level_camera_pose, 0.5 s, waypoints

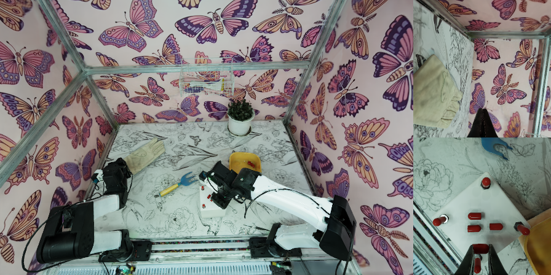R 33 722 298, -29 93 21, 57 -1 82, 17. L -432 722 485, -37 23 90, -9 -97 21, 0. Camera 874, -1 76 65, 100 2 0
R508681325471593521557499582017 L392681371463523590491403521000

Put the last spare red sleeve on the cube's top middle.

R508681323469593522557500582014
